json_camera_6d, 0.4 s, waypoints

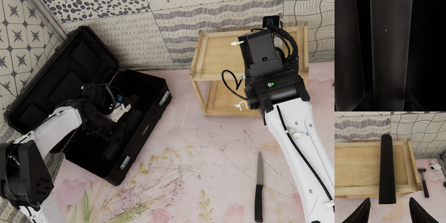R 246 -107 699, 38 -34 86, 92 4 -39, 60. L -156 82 1039, 42 36 83, 81 26 -52, 38. Camera 866, -30 -53 -79
{"right": {"position": [0.246, -0.107, 0.699], "rotation": [-0.092, -0.940, -0.329, 0.921, 0.045, -0.387], "gripper": 0.060}, "left": {"position": [-0.156, 0.082, 1.039], "rotation": [0.406, -0.895, 0.186, 0.813, 0.260, -0.521], "gripper": 0.038}}

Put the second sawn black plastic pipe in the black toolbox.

{"right": {"position": [0.246, -0.104, 0.710], "rotation": [-0.100, -0.948, -0.301, 0.925, 0.022, -0.379], "gripper": 0.060}, "left": {"position": [-0.156, 0.090, 1.050], "rotation": [0.399, -0.899, 0.181, 0.824, 0.265, -0.502], "gripper": 0.056}}
